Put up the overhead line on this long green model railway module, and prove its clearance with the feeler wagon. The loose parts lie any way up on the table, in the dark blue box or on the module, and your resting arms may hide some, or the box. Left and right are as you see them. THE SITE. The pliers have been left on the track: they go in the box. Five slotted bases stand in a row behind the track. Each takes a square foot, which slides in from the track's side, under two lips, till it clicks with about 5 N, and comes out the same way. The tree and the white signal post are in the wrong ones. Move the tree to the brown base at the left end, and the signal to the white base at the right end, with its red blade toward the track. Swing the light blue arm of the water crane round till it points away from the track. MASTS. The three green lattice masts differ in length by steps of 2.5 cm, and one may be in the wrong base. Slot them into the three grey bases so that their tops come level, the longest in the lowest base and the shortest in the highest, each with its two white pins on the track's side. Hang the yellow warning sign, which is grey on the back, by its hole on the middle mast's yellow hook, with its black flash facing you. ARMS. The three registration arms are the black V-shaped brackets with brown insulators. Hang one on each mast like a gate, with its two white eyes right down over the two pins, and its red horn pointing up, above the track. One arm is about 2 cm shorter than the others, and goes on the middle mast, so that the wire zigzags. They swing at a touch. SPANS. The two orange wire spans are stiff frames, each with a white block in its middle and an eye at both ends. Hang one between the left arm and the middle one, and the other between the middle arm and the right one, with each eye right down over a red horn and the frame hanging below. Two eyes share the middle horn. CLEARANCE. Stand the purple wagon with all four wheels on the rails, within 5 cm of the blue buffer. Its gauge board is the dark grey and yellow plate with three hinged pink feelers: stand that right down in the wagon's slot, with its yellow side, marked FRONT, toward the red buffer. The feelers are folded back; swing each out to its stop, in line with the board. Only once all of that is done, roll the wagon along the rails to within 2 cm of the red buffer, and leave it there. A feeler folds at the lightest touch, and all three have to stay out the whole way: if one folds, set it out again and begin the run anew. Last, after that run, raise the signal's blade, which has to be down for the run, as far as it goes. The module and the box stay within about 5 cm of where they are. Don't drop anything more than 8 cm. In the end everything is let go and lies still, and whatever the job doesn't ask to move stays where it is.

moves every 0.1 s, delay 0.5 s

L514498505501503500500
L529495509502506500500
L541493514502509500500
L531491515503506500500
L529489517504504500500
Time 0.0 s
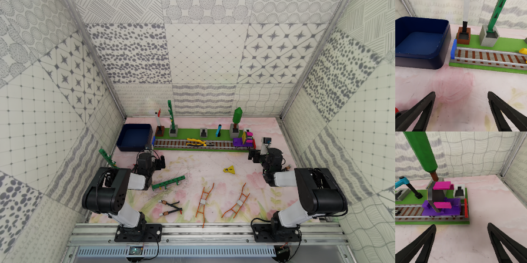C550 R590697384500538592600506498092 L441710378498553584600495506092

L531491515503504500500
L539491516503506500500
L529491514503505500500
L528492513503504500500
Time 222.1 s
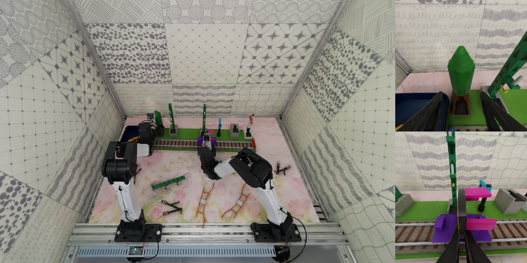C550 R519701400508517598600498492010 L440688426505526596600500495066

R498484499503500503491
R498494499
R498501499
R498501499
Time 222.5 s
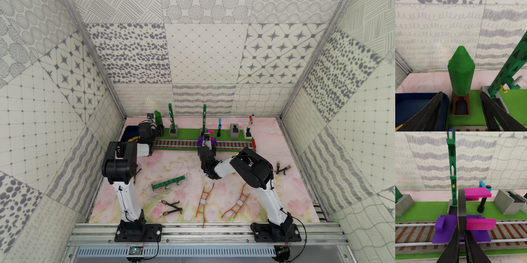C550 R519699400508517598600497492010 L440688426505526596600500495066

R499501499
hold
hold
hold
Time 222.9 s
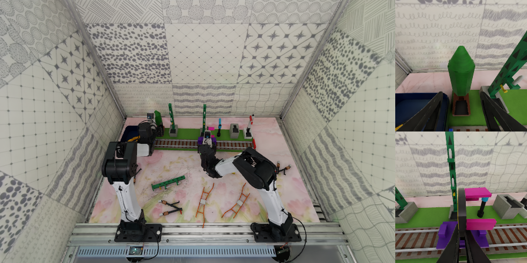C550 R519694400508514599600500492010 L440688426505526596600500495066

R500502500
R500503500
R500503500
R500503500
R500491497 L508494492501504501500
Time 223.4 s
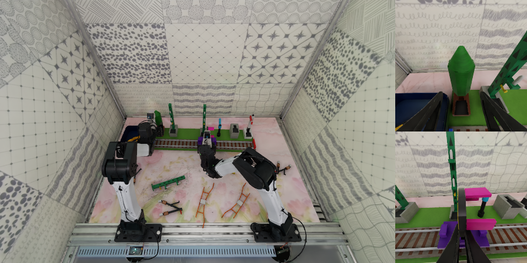C550 R518693400507514599600501492010 L440688426505526596600500495066

R500479494 L515488485501508503500
R502478493499493497491 L522483477501512504500
R505478493499486495491 L527475472501514505500
R505487493499481493491 L530468468503517505500
R502495493500480492491 L535470464503519506500
R500496494500480493491 L538477460501521507500
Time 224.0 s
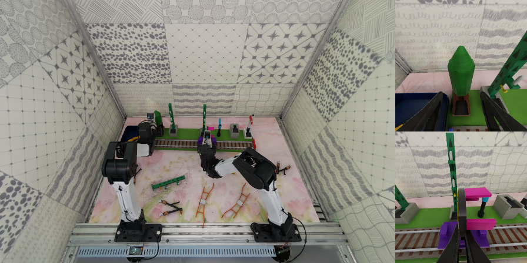C550 R518693400507514599600501492010 L440688425505526596600500494066

R497493492501479494491 L540483459500521507500
R496487491503478495491 L540485458500522508500
R496484492504479496491 L538487458500521507500
R496485492504479496491 L538489457500522508460
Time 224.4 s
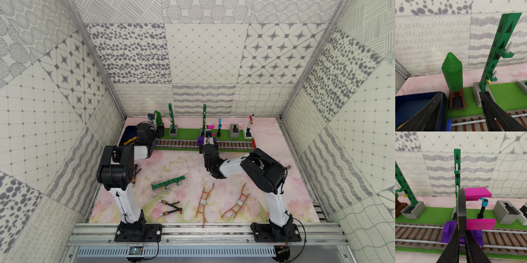C550 R519688397497514599600497503010 L445682419514525596599504485066

R496487491503479495491 L538491456499522508460
R496489490503479495491 L537493457499521508475
R496489489503479495491 L538495456499522507500
R496490488502478495491 L538497455499522507500
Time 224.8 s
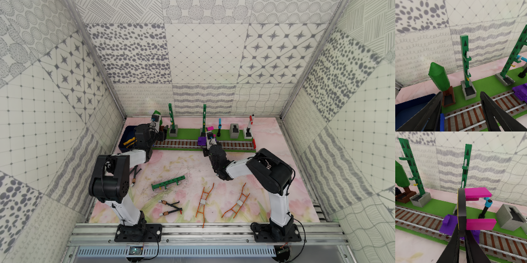C550 R520689395484517597598490518010 L453675411527523593595510470066

R496491487502479495491 L536499455499521507500
R496492487501478494491 L536500454499521508500
R496496485500478493491 L536500453499522508500
R497500485499479493491 L534501455499521507500
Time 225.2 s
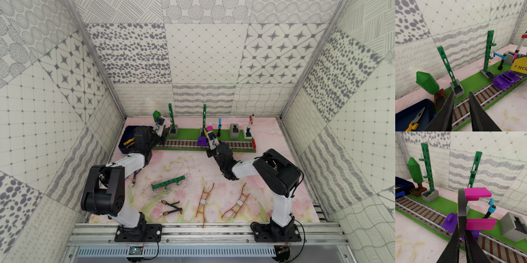C550 R520687393468517593593485534010 L463669401542524588587517454026

R498502484499478492491 L534504453498521507500
R498503483499477492491 L534506452498521508500
R498503482499478492491 L532507453498520508500
R498502481498478492491 L532509452499521508500
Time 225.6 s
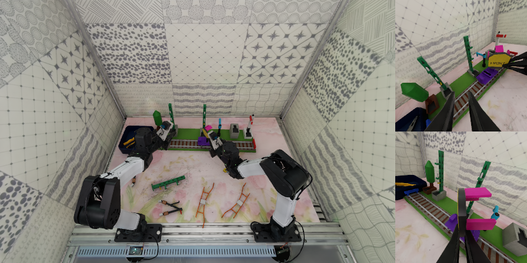C550 R520683391452516586584479551010 L474665389557525578574524438025

R497502480498477492491 L531510452499521508500
R498501482498478493491 L529511454499520507500
R498499483499478493491 L534514460499519506500
R497495483499477493491 L536517468499517505500
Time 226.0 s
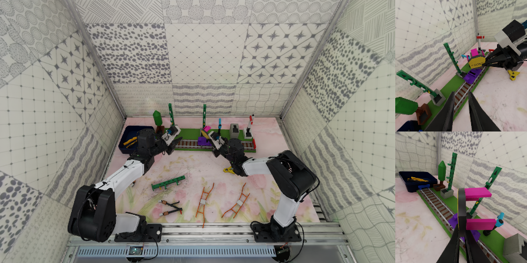C550 R520682389439519577572474564010 L484663379569528567560530426025

R498493483500478494491 L535518474498514505500
R499492482500476494491 L522516483498509504500
R500495480499474493491 L509509490499505502500
R500496478498472492491 L502503494
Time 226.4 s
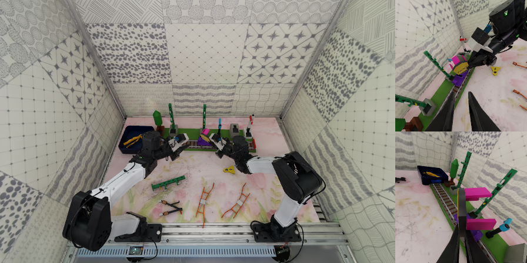C550 R521683386429524566559470575010 L493663369577532556546534418025

R501496475498470491491 L501502495
R501499473497471491491 L501502494
R502504473495472491491 L501502495
R502509473493474491491 L500502495
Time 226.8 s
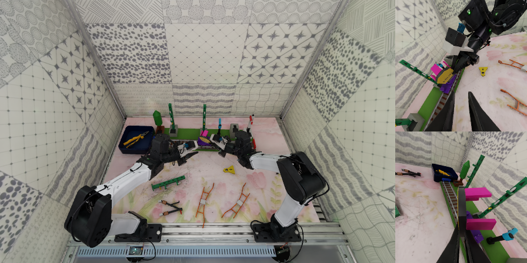C550 R520682383420529553543466583010 L504667362583536543531535412025

R503515473491475491491 L500502495
R505516471490476492491 L500502496
R507515470489478494491 L500502496
R507511471489482496491 L500501496
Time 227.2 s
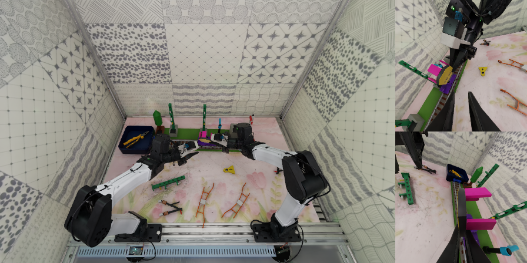C550 R520678382413535536520459589010 L504668362583536543531535412025

R506507473489485499492 L500501496
R505504474488487500492 L500499497
R505501476488487501491 L501499498
R505498478489488502491
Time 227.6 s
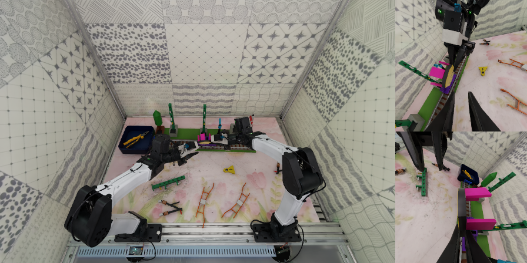C550 R520677379412544516494455589010 L504668361583536543530536412024

R505499480489491503491
R504501481488493503491
R503503484488495504491
R503501487488497504491
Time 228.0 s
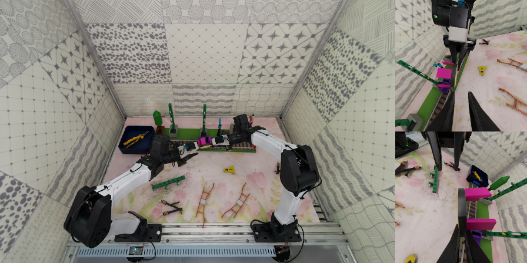C550 R521678375413549506482457588010 L504668361583536542530535411024

R502501488489498504491
R502500489489498504491
R502500490490498504491
R501500492492498503491
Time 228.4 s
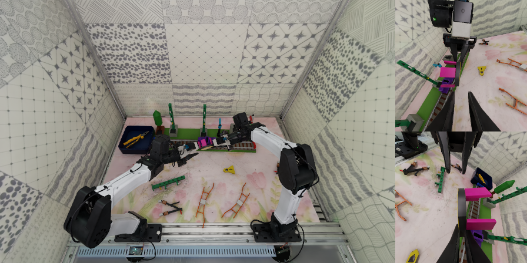C550 R521677373414551499474457586010 L504668360583536542530535411024

R500499494495499502491
R499497496
R499498498
hold
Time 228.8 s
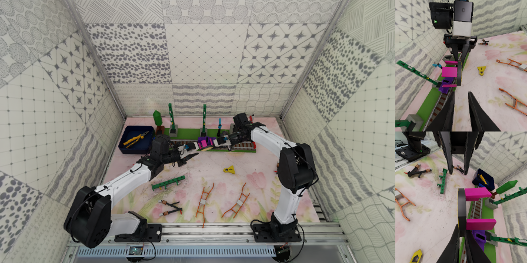C550 R522678372413549495473461588010 L504668360583536542529535411024

hold
hold
L506504504500501500500
L512507507499502499500
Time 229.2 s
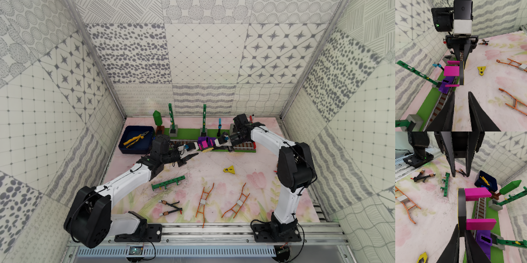C550 R522678370412547491473465590010 L504668360583536542529535411024

L512507508
L513505510
L513498511
L514495512503500498500
L511494513503499498500
L509493514503498498500
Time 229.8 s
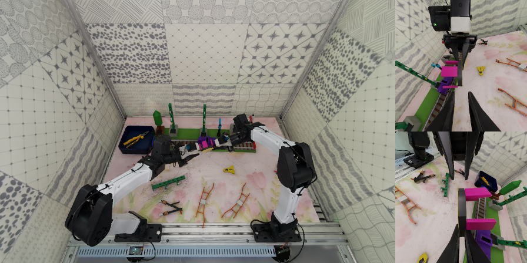C550 R522678370412547491473465590010 L506670360584538540528534410024

L508493515503497498500
L509494515503497498500
L511495515502497498500
R499499498 L509494513502497498500
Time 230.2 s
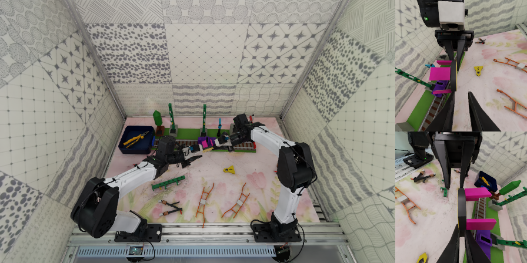C550 R522678370412547491473465590010 L509674360584539537525533409024

R498498497 L508492512503498498500
R496496496 L506491511503498498500
R496496496 L506490510503498498500
R497496496 L506490510503498498500
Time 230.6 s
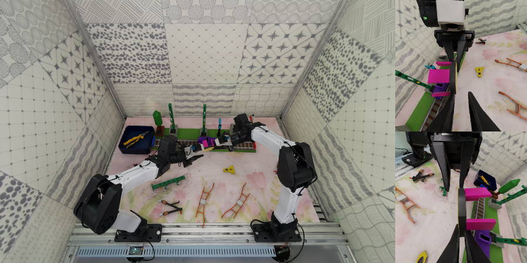C550 R523678371412547493474465590010 L511674361585538537525533409024

R497496496 L506490510503498498500
R497496496 L506491509503499498500
R496497494499498502491 L505492507503499498500
R495497493498497502491 L504493505503500498500
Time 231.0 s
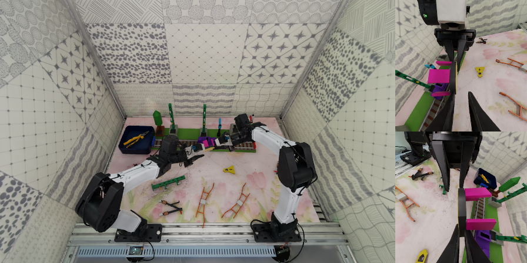C550 R524679372413548494474465590010 L511675362584539538526532409024

R494497493498497502491 L503493504504500498500
R494497492498497502491 L503493504504500498500
R494497493499497502491 L503493504503500498500
R494497493499497502491 L503493504503500498500
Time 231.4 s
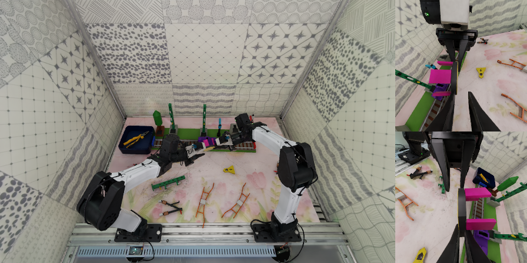C550 R524678372413549495475464590010 L512675364584539539527532409024

R494497493498497502491 L503493504503500498500
R494497492498497502491 L503494504503500498500
R494497492498497502491 L503493504503500498500
R494497492498497502491 L503493503503500498500
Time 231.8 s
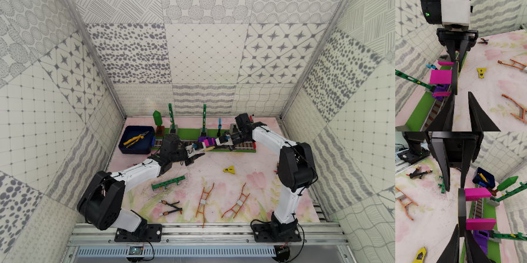C550 R524678373413549496475464590010 L512674364584539539527532409024

R494497492498497502491 L503493503503500499500
R494497492498497502491 L503493503504500499500
R494497493498497502491 L503493503504500499500
R494497493498497502491 L503493503504500499500
R494496493499497502491 L503493503503500498500
R494496493499497502491 L503493503503500498500
R494496493499497503491 L503493503503500498500
R494496493499497502491 L503493503504500498476
R494496492498497502491 L503493503504501499476
R494496493499497503491 L503495500502502499491
R493495494499497503491 L503498499
R493495494499497503491 L503498499
R494495494499497503491 L503498499
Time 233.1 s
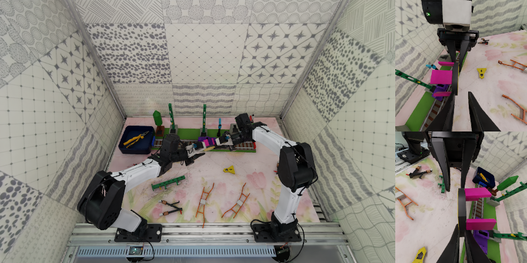C550 R525679373413549496475464590010 L512674365583538540528532410017

R494496494499497503491 L503498498
R494496494499497503491 L503498499
R494495494499497503491 L503498499
R494496494499497503491 L503498499
R494496494499497503491 L503498498
R494495494499497503491 L503498498
R494495494499497503491 L503498499
R494496494499497503491 L503498499
R494496494499497503491 L503498499
R493495494499497503491 L503498498
R494496494499497503491 L503498499
R494495494499497503491 L503498499
R494495494499497503491 L503498498
R494496494499497503491 L503498498501502499524
R494495494499497503491 L503498499501502499524
R493495494499497503491 L503498498501502499518
R499498499
R505501504 L498501499
R504501504 L498501499
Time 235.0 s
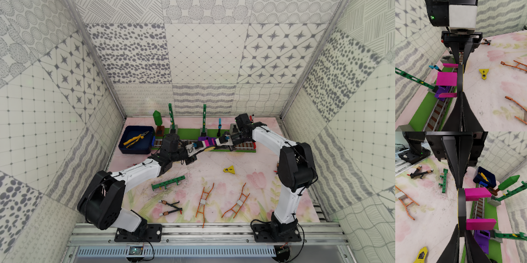C550 R525679372413550495475465590010 L512673365583537541529534411003

R504501505 L489499497499499501500
R504501505 L483498495
R503501505 L479497492
R502502505 L480499492498498502500
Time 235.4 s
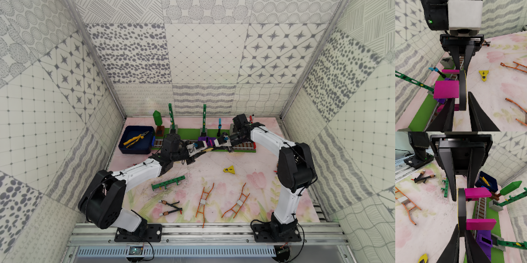C550 R522677369412547491473466590010 L514672365584536541528535411024

R502503505 L482504490497498502500
R502505504 L483508491496498503500
R503505503 L482510491496498503500
R503505503 L483509491496498503500
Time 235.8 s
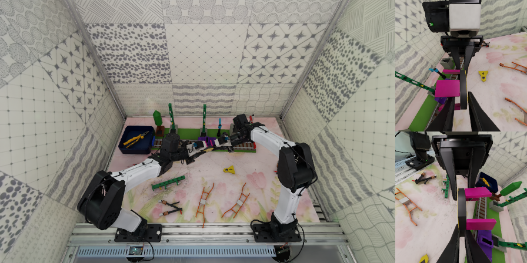C550 R522677369412546490473466590010 L513672365585535540528535410024

R503505503 L483509489496498503500
R502504503 L485509488496499503500
R502504502 L486511489495499503500
R501503501 L489512491495499503500
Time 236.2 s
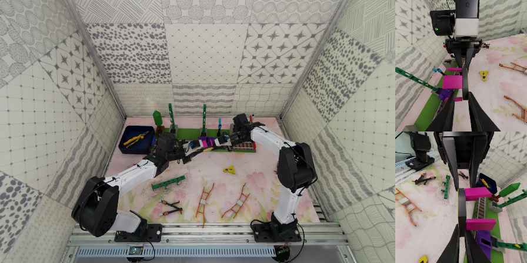C550 R521676369411545490473465590010 L509668364585533541529536411024

R500502501 L491514492495499503500
L492514493495499503500
L492514493495499503500
L492513494495498503500
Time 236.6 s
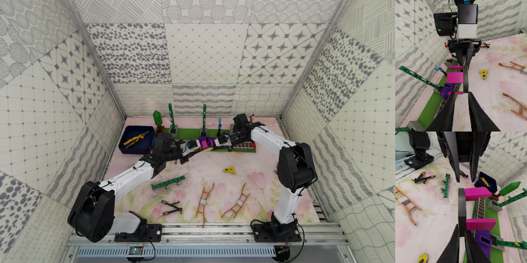C550 R522677370412546491473465590010 L507666363585533542529537412024

L493511495496499502500
L496507497
L497503499
hold
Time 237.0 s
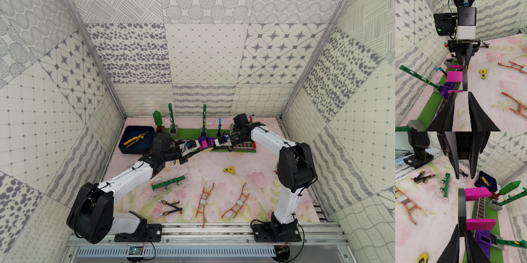C550 R522677370412547492473465590010 L506666362585533541529536411024

hold
hold
hold
hold
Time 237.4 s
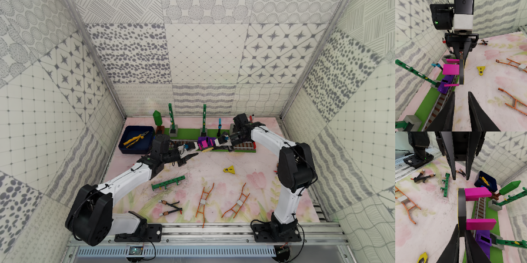C550 R522677370412547492473465590010 L504669361584537541529533410024

hold
L506500502
L510501503501501499500
L513501505502502499500
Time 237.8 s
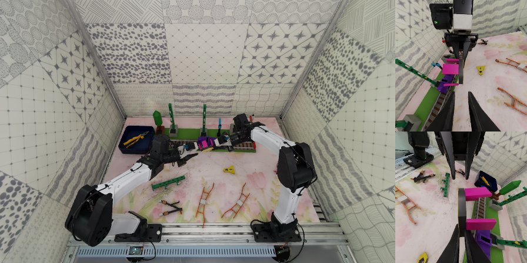C550 R522677370412547492473465590010 L504669361584537541529533410024

L511501506
L511502506
L512500507
L513500508
L511499507
L510497509
L510496510
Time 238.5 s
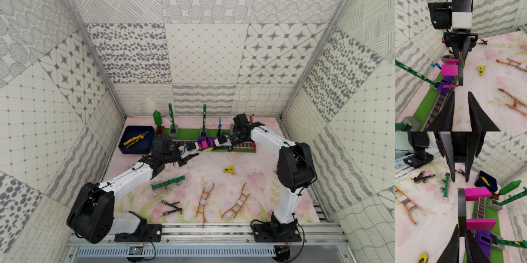C550 R522677370412547492473465590010 L505670361584537540528533410024

L510496510
L508495509
L507493509
L506492509
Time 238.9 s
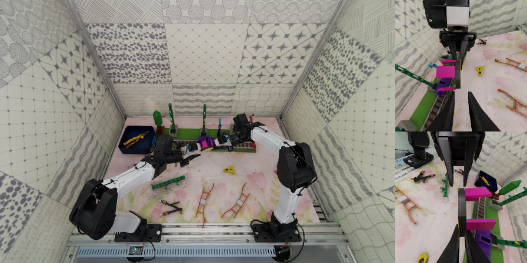C550 R522677370412547492473465590010 L507672361585537538527533409024

L506492508
L506493508
L505493507
L503495505
